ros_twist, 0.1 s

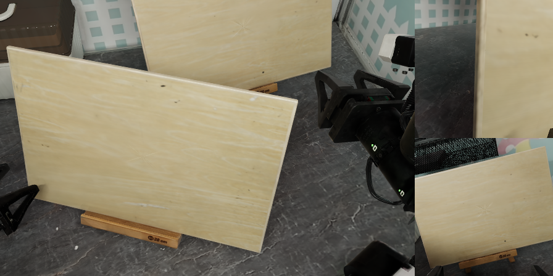R 225 -265 338, 99 7 -9, 5 -98 -22, 62. L 296 266 115, 65 -75 -15, -73 -66 19, 93. Camera -118 -2 728, 58 -12 -81, -20 -98 0

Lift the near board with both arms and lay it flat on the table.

right_twist: {linear: {x: -0.061, y: 0.152, z: -0.002}, angular: {x: 0.19, y: -0.21, z: 0.54}}
right_gripper: {position: 0.074}
left_twist: {linear: {x: 0.000, y: 0.000, z: 0.000}, angular: {x: 0.00, y: 0.00, z: 0.00}}
left_gripper: {position: 0.093}
